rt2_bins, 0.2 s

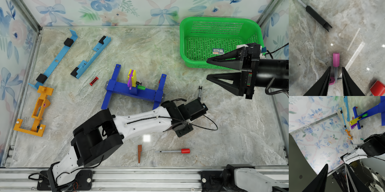R 236 -153 442, 29 89 -34, -48 -18 -86, 42. L 221 -148 26, 18 -28 -94, -89 -46 -3, 28. Camera -2 0 844, 39 1 -92, 0 -100 -1

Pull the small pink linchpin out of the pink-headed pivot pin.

0 128 128 128 128 128 128 141 128 128 127 128 127 128 180
